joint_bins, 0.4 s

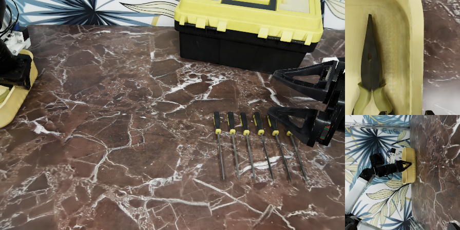R joints -3 61 20 22 -61 69, 273 -173 183, 51 85 -16, -2 -17 -99, 81. L joints 9 114 84 -44 -7 11, 430 390 50, 25 15 -96, -2 -99 -16, 35. Camera -9 -10 481, 63 3 -78, 3 -100 -1

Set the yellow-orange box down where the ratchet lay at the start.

128 128 128 128 128 128 225 117 110 154 83 126 117 98
